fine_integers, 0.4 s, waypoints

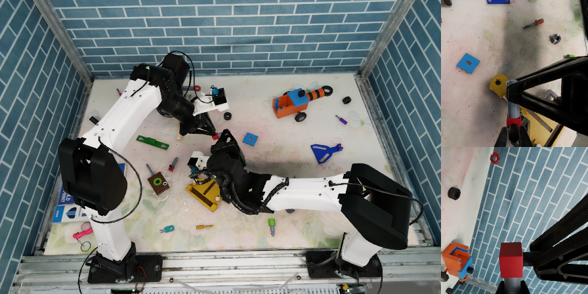R 321 12 194, 99 3 -17, 15 36 92, 11. L 328 55 205, -10 -65 -75, -99 -4 16, 11. Camera -100 31 833, 51 0 -86, -2 -100 -1
32144,1234,19432,10160,15191,8931,1139,32786,5504,20526,18438,-16710,5184,1056

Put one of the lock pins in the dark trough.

32137,1228,19416,10162,15187,8937,3172,32792,5479,20490,18463,-16692,5170,0
